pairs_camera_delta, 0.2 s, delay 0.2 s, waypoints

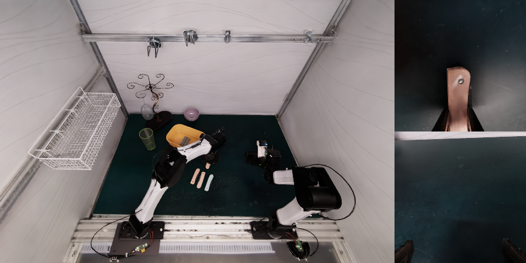R 334 130 951, -17 -34 92, 98 -4 17, 94. L 72 178 962, 4 49 87, 93 31 -22, 21. Camera 872, 1 -64 -77

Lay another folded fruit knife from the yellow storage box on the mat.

R: position x=+0 y=+0 z=+0 | L: position x=+6 y=-2 z=+0 rotation rx=+0.2 ry=+1.1 rz=-1.2 grip=-7
